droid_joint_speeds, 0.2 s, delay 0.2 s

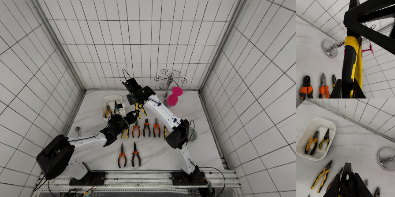R joints 43 124 136 -64 14 11, 423 34 268, 61 23 -76, 43 -90 7, 25. L joints -41 86 38 39 -4 -57, 345 15 215, 78 -60 -14, -24 -50 83, 16. Camera -116 -55 899, 65 0 -76, 0 -100 0

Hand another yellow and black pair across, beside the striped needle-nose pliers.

[0.01, -0.05, -0.08, 0.07, 0.03, -0.01, 1.00, 0.01, 0.00, 0.02, -0.02, 0.01, -0.01, 1.00]
